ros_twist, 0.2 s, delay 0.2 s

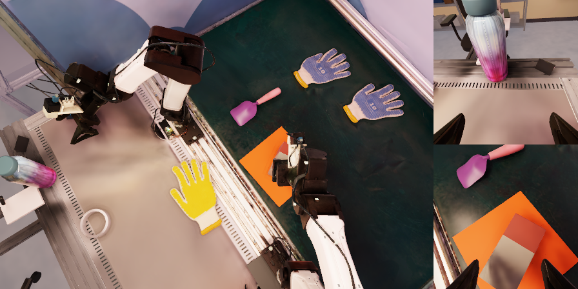R 178 -32 107, 29 54 -79, 87 -50 -2, 72. L -320 421 119, -91 -8 -40, -5 100 -7, 98. Camera -103 -73 898, 16 24 -96, 83 -56 0

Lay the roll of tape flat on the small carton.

right_twist: {linear: {x: 0.000, y: 0.000, z: 0.000}, angular: {x: 0.00, y: 0.00, z: 0.00}}
right_gripper: {position: 0.072}
left_twist: {linear: {x: -0.064, y: -0.038, z: 0.000}, angular: {x: 0.04, y: 0.02, z: 0.07}}
left_gripper: {position: 0.099}
